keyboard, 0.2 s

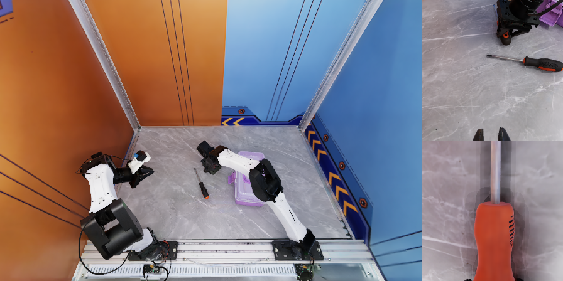R -15 860 534, -14 94 32, 67 33 -66, 31. L -270 663 393, 66 58 48, 58 2 -81, 11. Camera 880, 0 76 65, 100 0 0

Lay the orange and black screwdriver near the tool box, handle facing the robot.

R> x12
